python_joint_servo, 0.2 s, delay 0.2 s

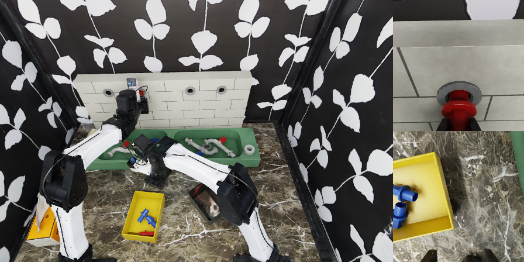R joints 56 119 111 -68 0 -17, 266 68 152, 13 20 -97, 94 -33 6, 44. L joints -19 114 95 5 -19 -4, 590 164 292, 97 2 -24, 2 -100 0, 18. Camera -143 -71 889, 67 -1 -74, -1 -100 0
right.servo_j([0.973, 2.079, 1.929, -1.184, -0.003, -0.296])
right.gripper.move(0.044)
left.servo_j([-0.335, 1.990, 1.660, 0.079, -0.330, -0.066])
left.gripper.move(0.018)

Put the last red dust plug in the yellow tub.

right.servo_j([0.835, 2.082, 1.928, -1.151, -0.005, -0.394])
left.servo_j([-0.350, 1.939, 1.582, 0.115, -0.359, -0.070])
left.gripper.move(0.000)
